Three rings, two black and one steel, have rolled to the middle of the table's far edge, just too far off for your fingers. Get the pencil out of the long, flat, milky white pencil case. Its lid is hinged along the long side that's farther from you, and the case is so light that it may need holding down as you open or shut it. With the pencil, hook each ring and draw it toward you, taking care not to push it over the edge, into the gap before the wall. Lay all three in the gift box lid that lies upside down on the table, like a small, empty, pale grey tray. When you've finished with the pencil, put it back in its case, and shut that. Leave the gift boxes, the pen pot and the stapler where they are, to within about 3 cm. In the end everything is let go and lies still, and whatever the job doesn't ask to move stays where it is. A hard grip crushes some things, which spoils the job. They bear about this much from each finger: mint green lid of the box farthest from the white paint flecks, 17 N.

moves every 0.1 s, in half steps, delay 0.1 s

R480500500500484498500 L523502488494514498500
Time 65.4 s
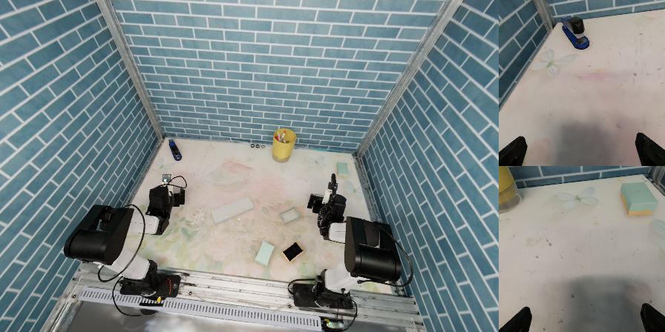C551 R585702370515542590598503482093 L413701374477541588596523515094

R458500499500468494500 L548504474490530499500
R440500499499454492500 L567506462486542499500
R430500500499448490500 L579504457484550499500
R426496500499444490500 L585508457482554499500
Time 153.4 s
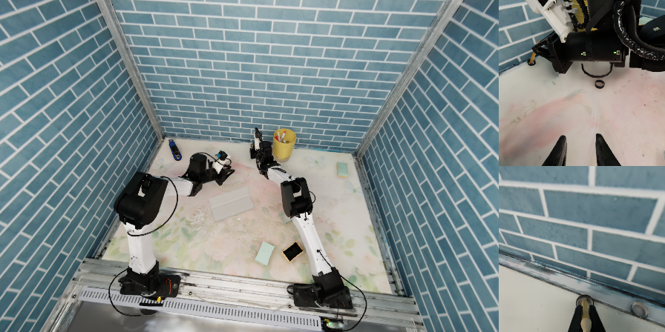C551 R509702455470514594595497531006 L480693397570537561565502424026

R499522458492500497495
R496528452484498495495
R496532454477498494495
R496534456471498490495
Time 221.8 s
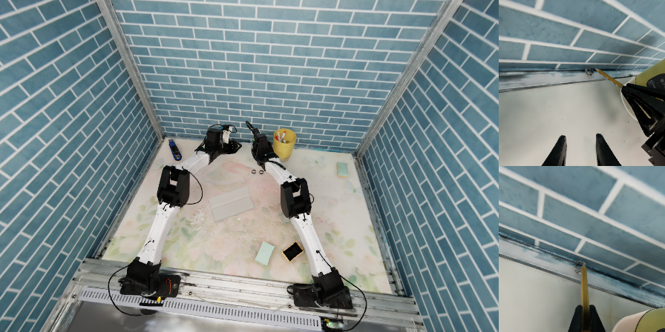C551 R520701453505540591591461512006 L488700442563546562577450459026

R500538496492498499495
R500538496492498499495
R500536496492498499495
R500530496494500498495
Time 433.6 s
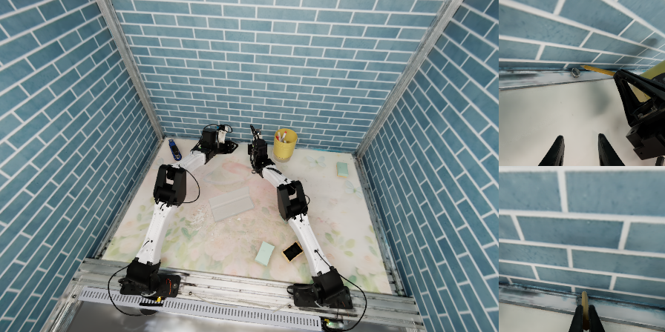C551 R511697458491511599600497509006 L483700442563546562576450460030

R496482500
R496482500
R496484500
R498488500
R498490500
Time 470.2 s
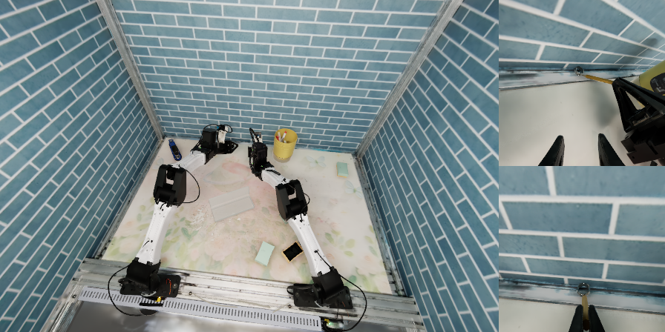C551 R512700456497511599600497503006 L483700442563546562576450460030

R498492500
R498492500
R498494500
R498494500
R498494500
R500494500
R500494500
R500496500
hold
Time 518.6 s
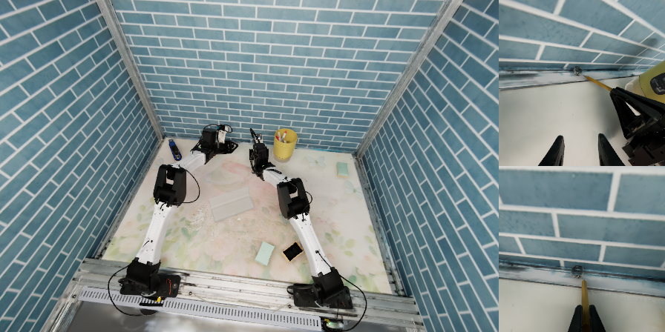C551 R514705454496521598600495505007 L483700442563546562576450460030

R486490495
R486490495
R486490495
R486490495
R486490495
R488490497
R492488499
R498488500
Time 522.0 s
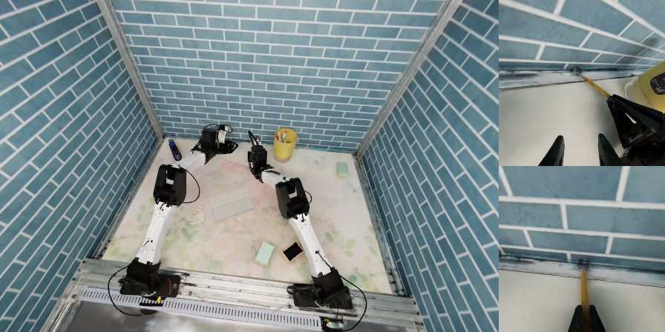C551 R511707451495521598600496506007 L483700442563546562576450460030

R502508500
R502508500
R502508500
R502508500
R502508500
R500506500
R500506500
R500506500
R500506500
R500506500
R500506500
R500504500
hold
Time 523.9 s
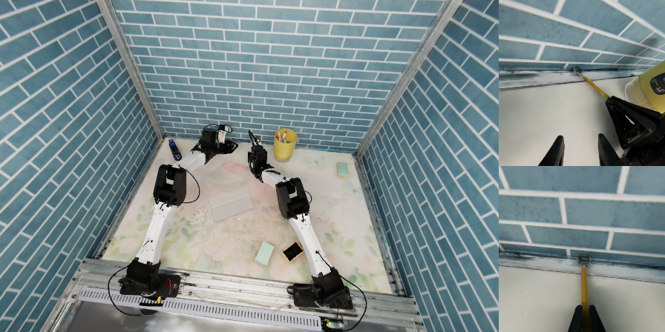C551 R512708451495524597600497506007 L483700442563546562576450460030

R500482502486500499500
R498482502488500499500
R498484504488500501500
R500486506490502501500
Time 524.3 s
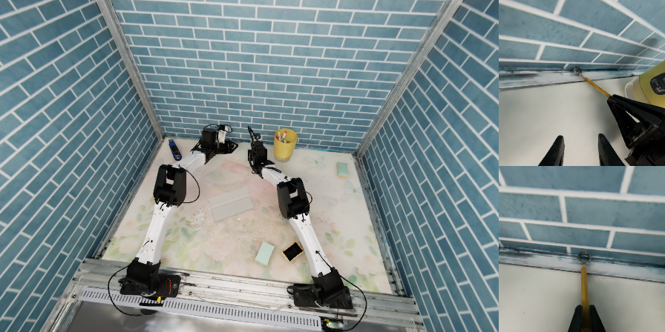C551 R511706452495533594600496507007 L483700442563546562576450460030

R500494506492502501500
R502512504492502501500
R504530500492500499500
R504534500494500498500
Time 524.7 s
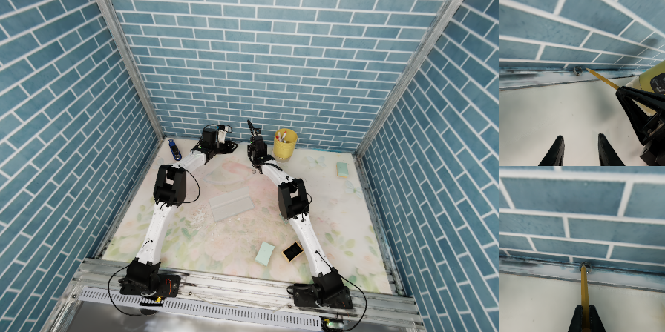C551 R511701453495535594600497507007 L483700442563546562576450460030

R502524502
R500516504
R500508504
R498500504
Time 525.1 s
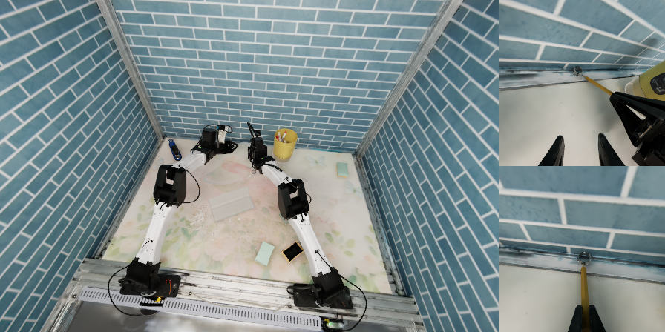C551 R511705452495538592600497507007 L483700442563546562576450460030

R498490504
R498490504
R500490504
R500492504
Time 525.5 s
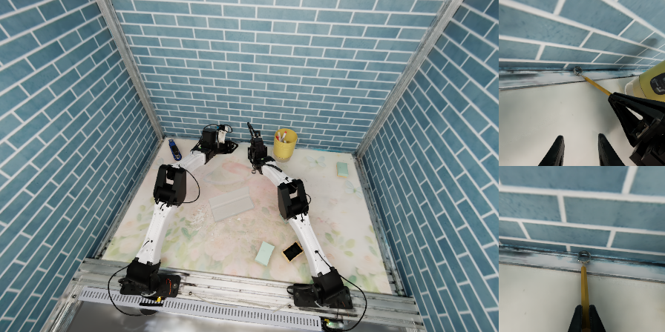C551 R511706452495538592600497507007 L483700442563546562576450460030

R500494504
R500494502
hold
hold
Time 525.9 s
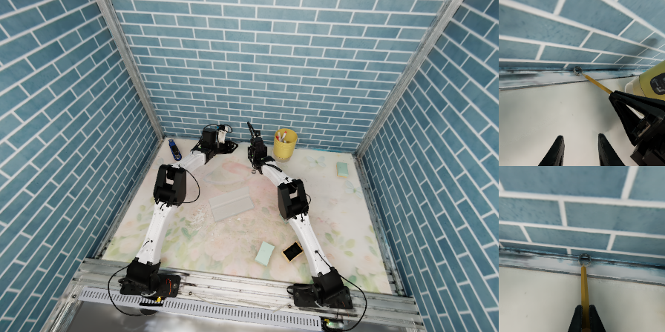C551 R511705453495537593600497507007 L483700442563546562576450460030

hold
hold
R502504498
R502504498498500498504
R502502498
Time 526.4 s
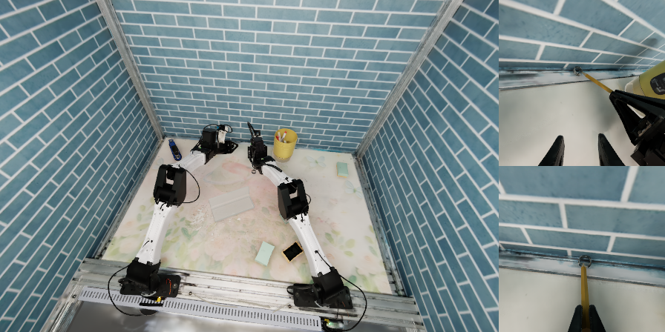C551 R511704453495536593600497507006 L483700442563546562576450460030

R502504496
R502506494
R502506494
R500496496498500500500
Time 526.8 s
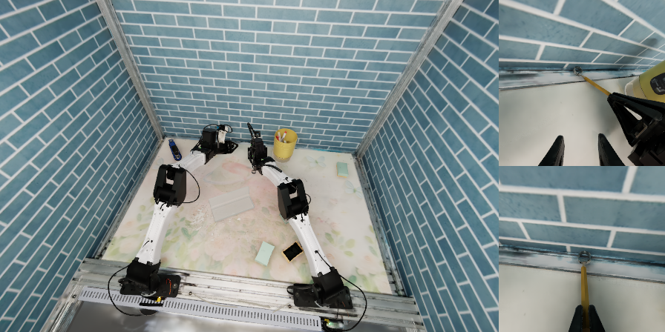C551 R511706452495537593600497507006 L483700442563546562576450460030

R500492496
R500494494
R500496494494500498500
R500498494
R500498494
R500500494494500498500
R500500496494500498500
R500500494494500498500
R500500494
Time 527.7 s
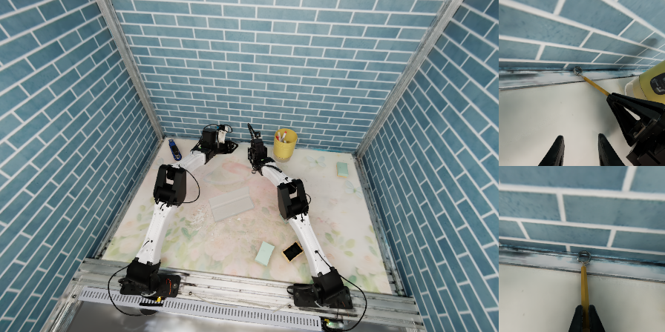C551 R511707452495537593600497507006 L483700442563546562576450460030

R500500496
R500500496
R500502496
R500502498
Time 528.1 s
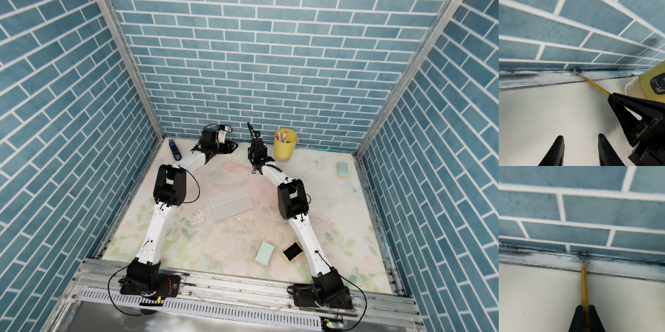C551 R512706452495538592600497507006 L483700442563546562576450460030

R500504498
R500504498
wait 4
R500504500
R500506500
R500506502
R500506504
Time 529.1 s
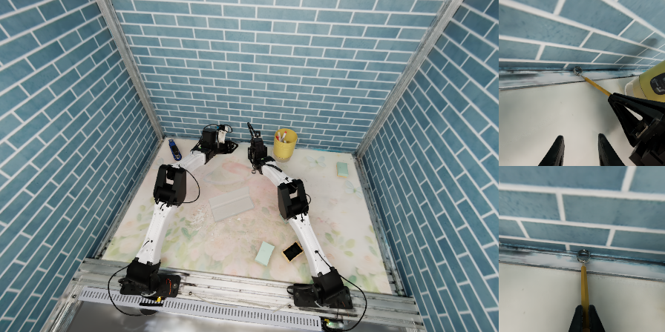C551 R512706452495539592600497506006 L483700442563546562576450460030

R500508504
R500510506
R499510508
R499512508
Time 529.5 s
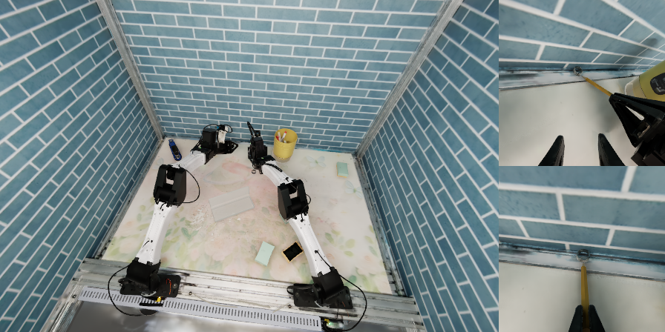C551 R512706452496540591600496507006 L483700442563546562576450460030

R499510508
R501510508
R500510506
R500510506
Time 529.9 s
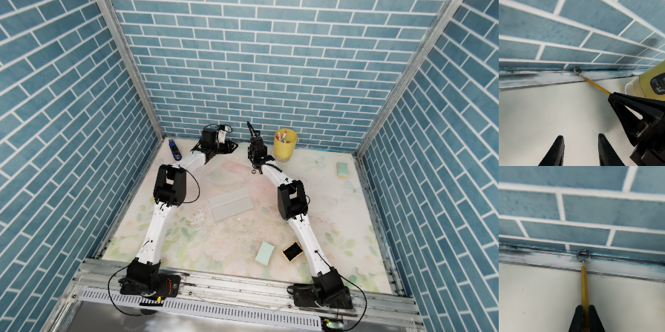C551 R512706452496540591600496506006 L483700442563546562576450460030

R500510506
R500510506
R500510506
R500508504
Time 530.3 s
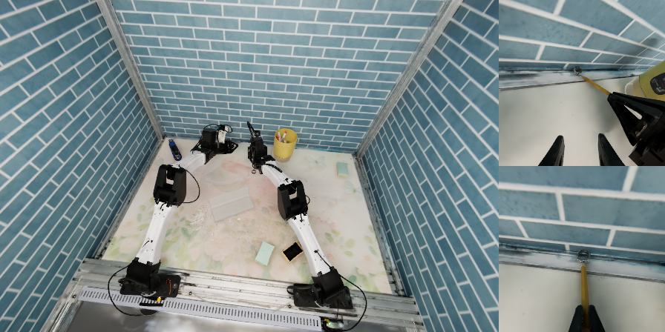C551 R512706453496540592600496506006 L483700442563546562576450460030

R500506502
R498504500
R498504500
hold
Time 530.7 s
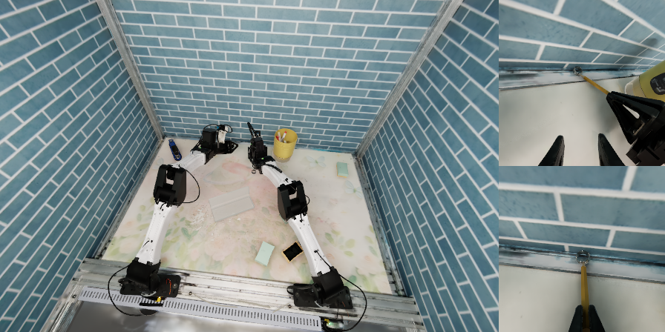C551 R512707453496539592600497506006 L483700442563546562576450460030

hold
R498504500500500500509
R500506500
R498508500
R498510500
R498512498
R498512496
R498514496
R498518494
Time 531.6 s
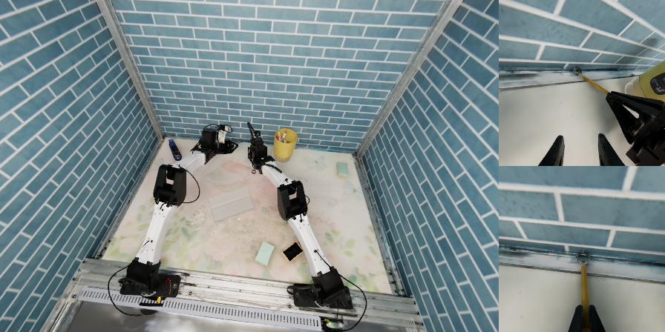C551 R512707453496539592600497506006 L483700442563546562576450460030

R502518494
R501520492
R501520490
R501522490496498500500
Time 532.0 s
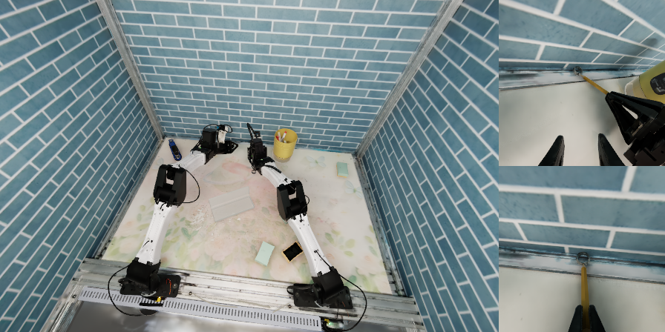C551 R511707453497537593600497505006 L483700442563546562576450460030

R501524488
R501526488
R501526486494498498500
R501528486492498499500
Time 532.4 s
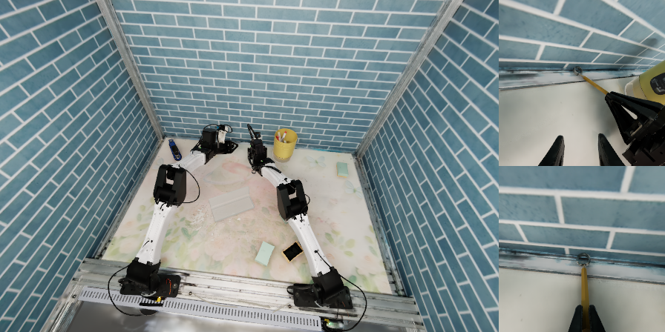C551 R511707453496535594600497505006 L483700442563546562576450460030

R501528486492498499500
R501526486490498497500
R501528486490498497500
R501528486490498497500
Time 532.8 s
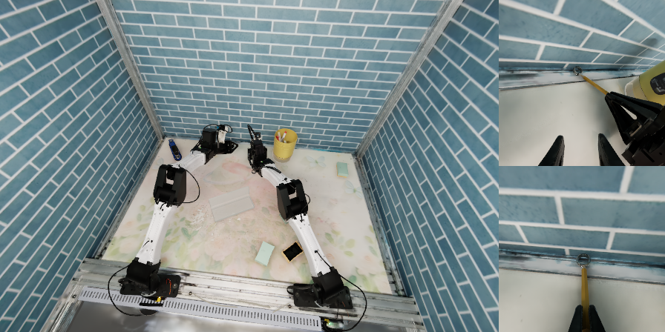C551 R511707453496533594600498505006 L483700442563546562576450460030

R501528486490498497500
R501526486490498497500
R501528486490498497500
R501528486490498497500
R501528486490498497500
R501528486490498497500
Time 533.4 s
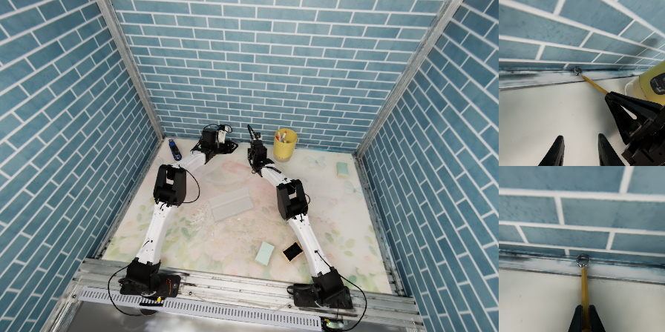C551 R511707453496533594600498505006 L483700442563546562576450460030

R501526486488498497500
R501528486488498497500
R501528486488498497500
R501528486490496497500
R501528486492496495500
R501528484494496495500
R501530484496496494500
R501530484498496494500
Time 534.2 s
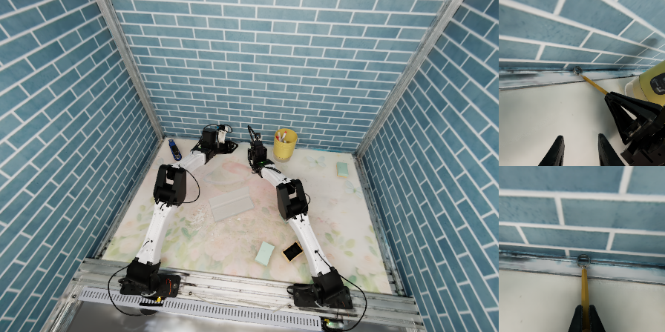C551 R511707453496531595600498505006 L483700442563546562576450460030

R501530484498496494500
R501530484498498494500
R501532482498498494500
R501532482498498494500
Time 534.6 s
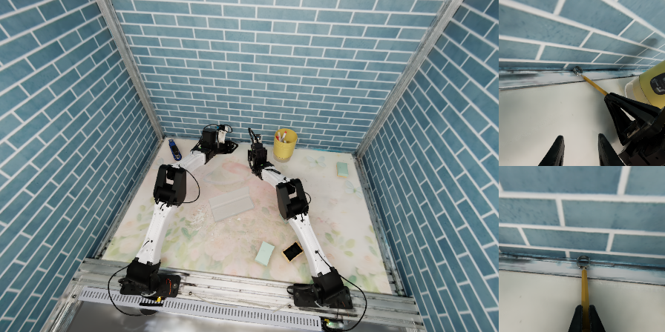C551 R512708453496526596600498505006 L483700442563546562576450460030

R501532482497496492500
R501532482495496492500
R501532482495498492500
R501532482495498492500
